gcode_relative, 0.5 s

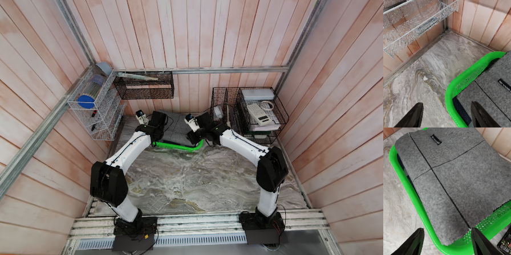R 405 21 191, 51 48 -71, 67 -74 -2, 57. L 426 278 221, 62 54 -57, 64 -77 -3, 56. Camera -128 28 887, 64 -1 -77, -3 -100 -1

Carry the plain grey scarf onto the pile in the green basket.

T1 G91 G1 X0.3 Y0.1 Z13.1 A1.0 B-1.8 C-0.1 S56.6
T2 G91 G1 X0.3 Y-0.3 Z-0.6 A0.0 B0.0 C0.0 S56.7
